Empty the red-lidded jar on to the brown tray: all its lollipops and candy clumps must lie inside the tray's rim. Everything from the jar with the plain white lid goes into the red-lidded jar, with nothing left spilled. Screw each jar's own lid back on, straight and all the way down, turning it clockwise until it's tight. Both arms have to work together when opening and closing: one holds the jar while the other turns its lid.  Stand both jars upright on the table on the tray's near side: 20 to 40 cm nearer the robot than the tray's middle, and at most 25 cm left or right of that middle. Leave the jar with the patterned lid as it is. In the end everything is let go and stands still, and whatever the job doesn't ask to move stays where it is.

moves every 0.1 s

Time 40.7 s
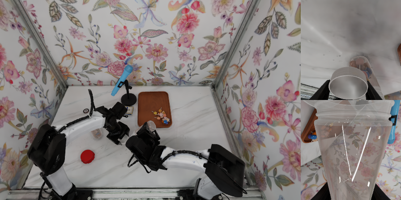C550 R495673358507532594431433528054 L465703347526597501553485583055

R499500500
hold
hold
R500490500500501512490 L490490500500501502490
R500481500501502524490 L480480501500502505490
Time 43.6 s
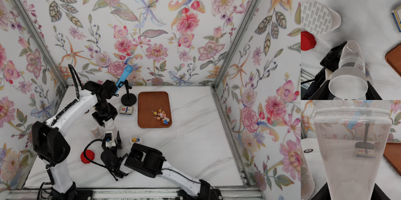C550 R450702368489495599599499511054 L445679359501600504568497574055

R501502499 L503509501497496501490
R501504499 L502508500498497501490
R501504500 L502508500498498501490
R501505500 L502508501498498501490
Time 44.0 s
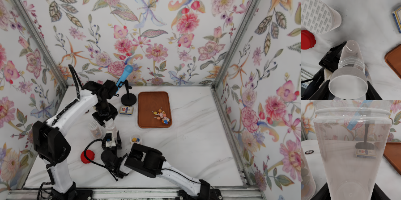C550 R450702367489495599599501511054 L445679359500600503566497575055

R501504500 L502508501
R501504500 L502507500
R501502500 L502504500
R501502500
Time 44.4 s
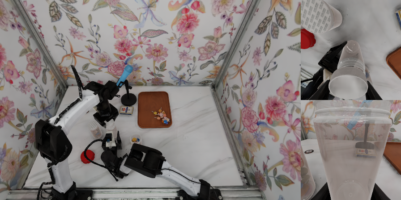C550 R450703367489495599599500511054 L445681359499600501565499576055

R501502500
R501502500
R501502500
hold
hold
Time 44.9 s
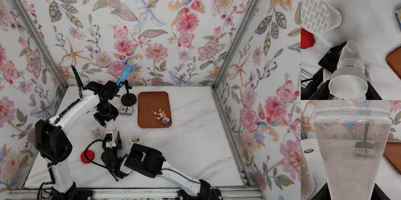C550 R450703367489495599599500511054 L446681359500600502565499576055

hold
hold
L501506500499500500490
L502511500499500499490
L502514500
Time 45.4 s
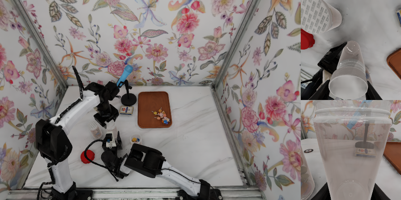C550 R450703367489495599599499511054 L446683359499600501565499576055

L502515501
R500498500 L501513501
R500496500 L501512500
R500496501 L501507500
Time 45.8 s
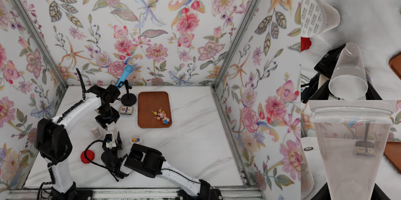C550 R450704367489496599599498511054 L446688360499600501565500576055

R500496501 L501503499
R499494501
R499493501
R499493501
R499493501 L500500499499507499490
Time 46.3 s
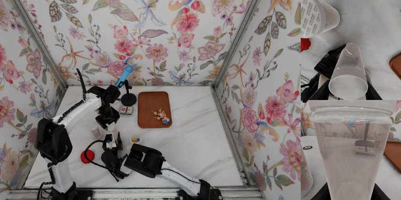C550 R450705367489496599599497511054 L446688360500600501566499576055

R498493500 L500500499499514499490
R498493500 L500500499499519499490
R498493500 L500500499499522499490
R498493501 L500500499499524499490
